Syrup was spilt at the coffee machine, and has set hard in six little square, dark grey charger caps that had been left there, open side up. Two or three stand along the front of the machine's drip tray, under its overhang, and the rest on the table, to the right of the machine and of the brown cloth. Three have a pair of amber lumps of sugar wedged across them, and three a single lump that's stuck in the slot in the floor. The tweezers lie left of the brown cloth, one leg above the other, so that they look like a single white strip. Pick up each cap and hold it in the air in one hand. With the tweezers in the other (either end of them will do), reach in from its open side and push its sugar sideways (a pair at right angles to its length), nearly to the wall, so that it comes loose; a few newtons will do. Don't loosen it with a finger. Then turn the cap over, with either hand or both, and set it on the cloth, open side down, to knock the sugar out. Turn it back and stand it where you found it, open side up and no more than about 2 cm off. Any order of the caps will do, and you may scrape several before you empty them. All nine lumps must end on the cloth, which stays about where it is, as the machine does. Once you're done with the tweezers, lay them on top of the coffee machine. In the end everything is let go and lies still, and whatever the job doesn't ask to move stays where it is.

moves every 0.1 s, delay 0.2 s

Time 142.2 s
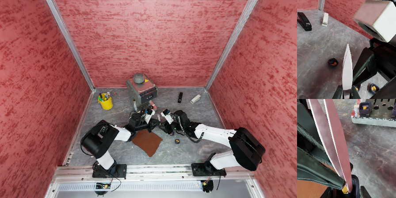C550 R524687350431562537560523576030 L522680353590524537544466417008

R510499514502506499490 L501496499
R510499514502506499490 L501497499
R510499514502506499490 L501497499
R509499513502505499490 L501497499
R509499513502505499490 L501497499
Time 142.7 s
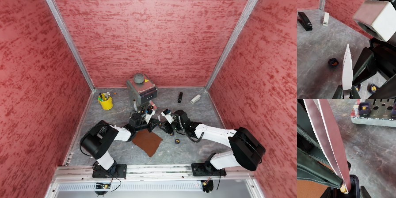C550 R524687350430562536561523576030 L522679353589524538544466417008

R509499512502505499490 L501497499
R508499511502505498490 L500498498
R507500510502505498490 L500499498
R507501509502505498490 L500500497
R507501509502504498490 L500500497
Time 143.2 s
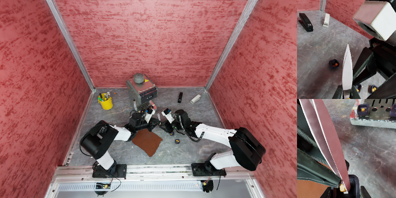C550 R524687351430561537561524576030 L522679354589524538545466417008

R507501509502504498490 L500501497
R506501508502504498490 L500501497
R506501508502504498490 L500501496
R503502504501503498490 L500500496
R503502504501503498490 L501500496
R503502504501503498490 L500500496
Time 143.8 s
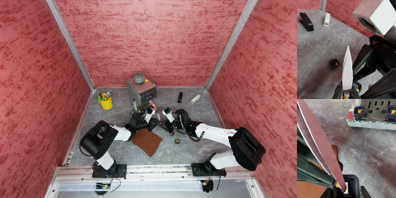C550 R525686352430560539562523575030 L522679354589525539545466418008

R503502503501502498490 L501500496
R503502503501502498490 L501500497
R503502503501502498490 L501500496
R503502503501502498490 L500500497
R503501503 L500500497
R503502503501502498490 L501500497
R503502503 L501500496
R503502503 L501500496
R503502503 L506500502499502498492
R503502503 L510500508499502498492
R503502503 L510493510498501495492
L509487510497501492492
R498500498 L504479508495500488492
R498500497 L501471509495499485492
R498501497 L502472508498500486492
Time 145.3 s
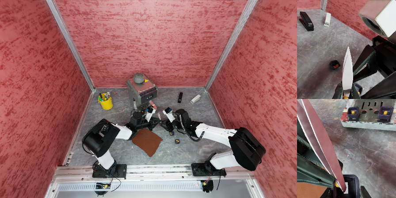C550 R526687354433561542565521573030 L523679356589524538545462419008

R498502496 L504474506501501489492
R498503494497498500490 L504478506504500492492
R495503491496496501490 L504479507505500493492
R495503491496496501490 L504479506506500493492
R495503491497497501490 L504479506507500493492
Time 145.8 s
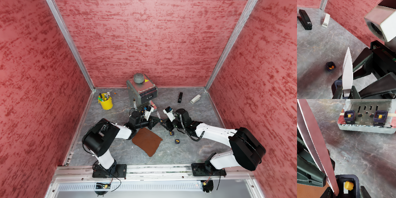C550 R527686356434560545567519572030 L522678356590521537543452423008

R496503492497497501490 L504480507507500494492
R495502493497497501490 L503483507507499495492
R495501493498497501490 L502486508506498497492
R495500494498497502490 L502488508505497498492
R494499495499497502490 L501492507503497499492
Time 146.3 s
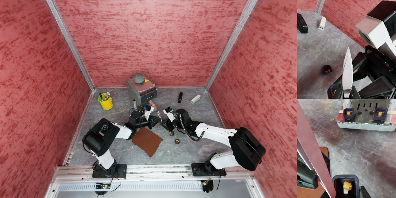C550 R528687355435562544567519572030 L523675356592517536539452421008

R495499496499497502490 L500497505
R496499497 L499500503
R498499498 L499501502
hold
hold
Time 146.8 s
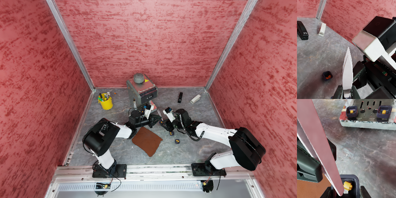C550 R527687354434562542565521573030 L524672358592514537539454420008

hold
hold
hold
R500505502 L496497495
R500511502 L492494491499501499492
R511515513501503497490 L479492482502501503492
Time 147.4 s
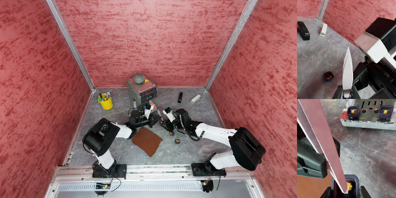C550 R527687354433562542565521573030 L523672358591514538540454421008

R524517523501504495490 L466493474503502507492
R542517539502506492490 L461499471504503511492
R553516551504507489490 L464506471503505513492
R556514557505506488490 L475516475500505513492
R556514556504504487490 L483524479497505512492
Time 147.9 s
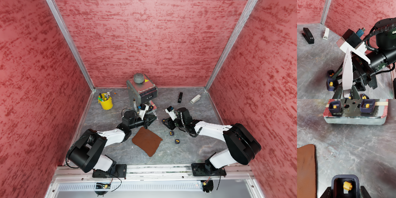C550 R532692360437564544569520569030 L515665354590513541543460419008

R553517551503503487490 L491524483496505509492
R550519546502502487490 L495521487496504506492
R537527532501500489490 L497515490497504503492
R526533521501499491490 L498511491498503502492
R513531508500498494490 L498509492498503501492
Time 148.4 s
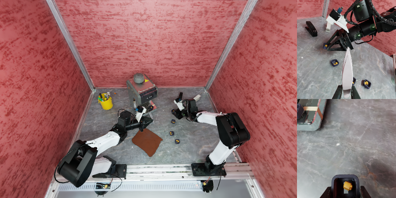C550 R556698387454569556580505560030 L509667349589522540545466418008

R507523504501498496490 L498509492498503501492
R504513504503499498490 L498506493
R504511503503499498490 L499503496
R505513500 L500500498
R505515497
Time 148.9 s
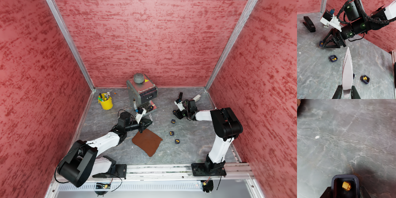C550 R559707391457571555580502561030 L508669347590524537544465417008

R506514496
R506512496
R506510496
R506509495
R506510495498500498528
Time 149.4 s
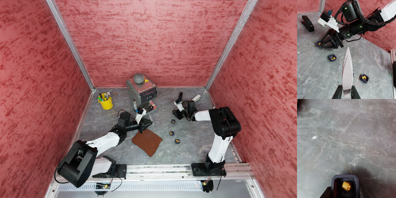C550 R559709392456570556579501561030 L508670347590524536543465417008

R506510495498500498528
R505509495498500498519
R503506497
R501502498
hold
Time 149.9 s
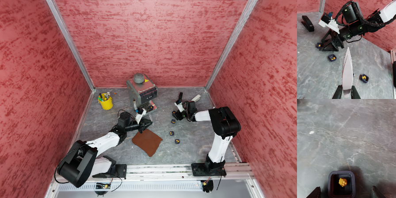C550 R560710391457571555579500561056 L508669347590524536543465417008

R502492498
R503484497
R504471494500501500500
R503457493
R488455494506502503500
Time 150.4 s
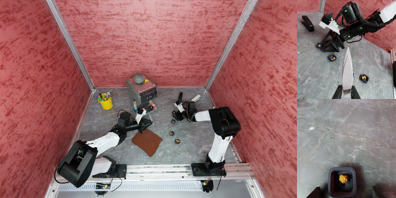C550 R561711390457573554579501561056 L508669347590524536543465417008

R474463493509502506500
R451473491514504510500
R432476491518506513500
R423468497524508517500
R422457507529511520500
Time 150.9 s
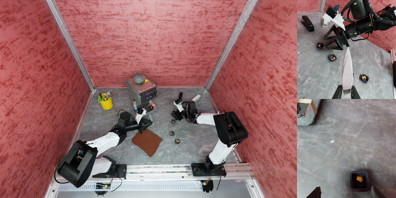C550 R556701386456568559579499561056 L508669347590524536543465417008

R432459514528513520500
R442466516525514519500
R458477525519513516500
R468482535516511514500
R480482536512509512500
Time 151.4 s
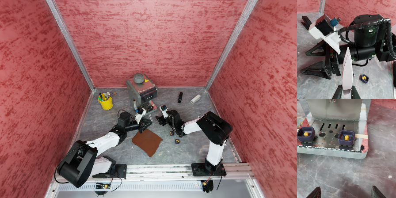C550 R524699379448546572579496561056 L508669347590524536543465417008

R486484528509507510500
R491483516507504508500
R493483511505503507500
R495484507504502506500
R495485506503502505500
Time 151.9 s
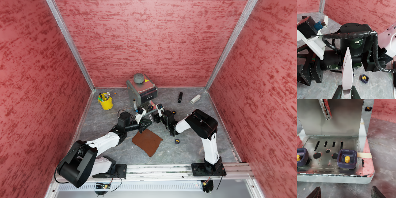C550 R516700388450534580584496554056 L508669347590524536543465417008

R495486506503502505500
R495486506503502505500
R496488505503502504500
R497492503502501503500
R499497501
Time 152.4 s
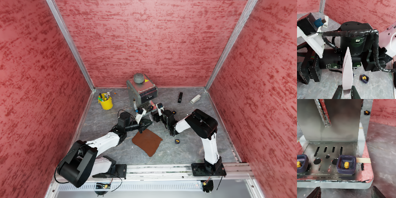C550 R515698389450532581585498553056 L508669347590524537543465417008

hold
hold
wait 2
R503503502499508499500
R506506504498516499500
R500508505498516499500
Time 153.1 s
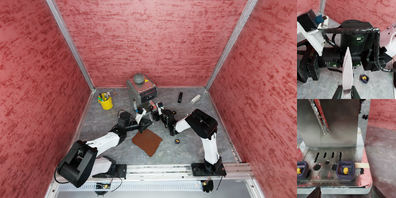C550 R515696390451529582586499551056 L508669347590524537543465417008

R496513506498514498500
R494516509498507497500
R493517511498502497500
R494517512498500497500
R495517513498499498500
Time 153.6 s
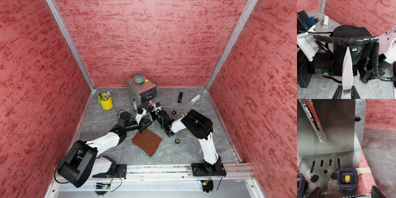C550 R511697393462527588592500540056 L508669347590524537543465417008

R498516513498500498500
R500515512498500497500
R502511508498500498500
R502508503498500498500
R503508501497499497500
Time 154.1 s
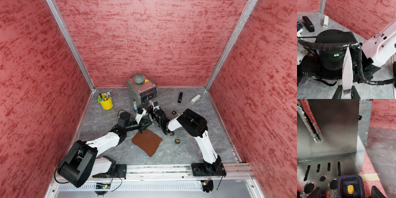C550 R508700397462526589592500539056 L508669347590524537543465417008

R503508500497499497500
R502507500497499497500
R502507500498499497500
R502506500
R501504500
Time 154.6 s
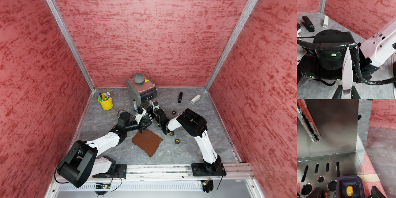C550 R508701398463527589592500539056 L508669347590524537543465417008

R501504500
R501504500
R501503499
R501503499
R501503499
